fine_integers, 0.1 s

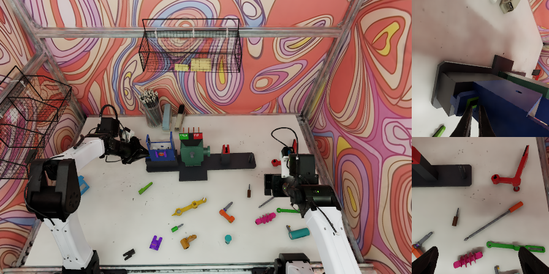R 255 -308 183, 61 -1 -79, -1 -100 1, 92. L 444 188 91, 33 -62 -72, 24 -68 69, 8. Camera -129 -56 880, 64 0 -77, -1 -100 0
25548,-30823,18272,29673,-66,10057,9240,44428,18763,9069,23461,4518,2844,772

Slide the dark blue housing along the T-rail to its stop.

25549,-30823,18272,29687,-42,10033,9240,41767,20556,9084,24964,1451,4361,1500
